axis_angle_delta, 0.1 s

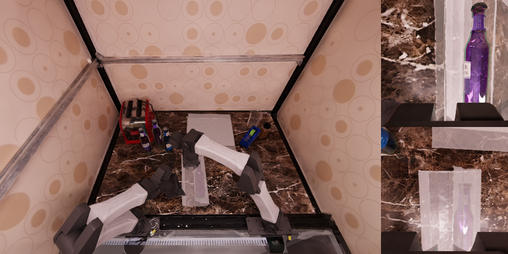R 234 54 118, 22 -2 -98, 2 -100 3, 22. L 133 95 38, 27 -59 -76, 3 -78 62, 3. Camera -125 62 876, 64 -1 -77, -1 -100 0

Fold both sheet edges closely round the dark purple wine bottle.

right position: 0.3 0.1 1.3; rotation: 0.26 -0.97 0.00 1.6; gripper: 2.2
left position: -0.1 -0.2 0.0; rotation: -0.56 0.25 -0.79 0.8; gripper: 0.0
